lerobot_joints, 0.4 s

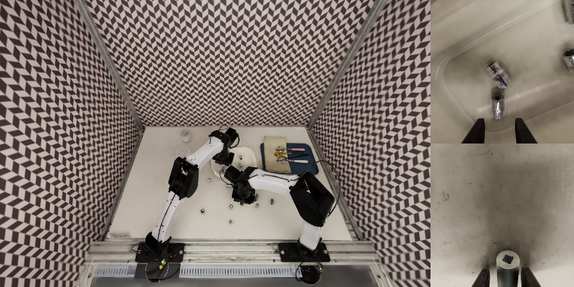R joints 48 107 68 -51 0 61, 219 -64 13, -1 0 -100, -23 -97 0, 27. L joints -34 137 126 -70 0 -15, 412 21 55, 11 -7 -99, -34 -94 3, 27. Camera -111 55 882, 63 1 -78, 0 -100 -2
{"right_j1.pos": 47.7, "right_j2.pos": 107.0, "right_j3.pos": 68.3, "right_j4.pos": -51.0, "right_j5.pos": -0.4, "right_j6.pos": 60.8, "right_grip.pos": 30, "left_j1.pos": -34.4, "left_j2.pos": 137.4, "left_j3.pos": 125.9, "left_j4.pos": -70.3, "left_j5.pos": 0.0, "left_j6.pos": -15.0, "left_grip.pos": 30}

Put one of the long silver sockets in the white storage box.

{"right_j1.pos": 47.3, "right_j2.pos": 105.8, "right_j3.pos": 69.5, "right_j4.pos": -52.5, "right_j5.pos": -0.1, "right_j6.pos": 60.3, "right_grip.pos": 0, "left_j1.pos": -28.5, "left_j2.pos": 116.8, "left_j3.pos": 107.4, "left_j4.pos": -69.6, "left_j5.pos": 8.4, "left_j6.pos": 18.0, "left_grip.pos": 30}
